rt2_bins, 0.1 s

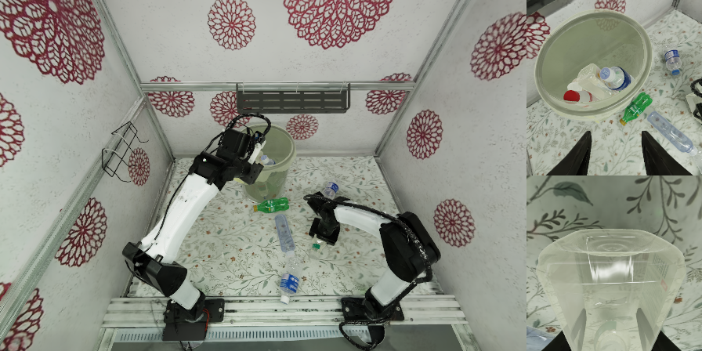R 248 -169 33, 0 1 -100, -46 -89 0, 54. L 370 101 344, 64 -31 -70, -56 -81 -15, 51. Camera -119 64 892, 64 0 -77, -1 -100 -1

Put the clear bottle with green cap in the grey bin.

0 127 127 145 127 129 128 217 116 125 107 149 130 113 129
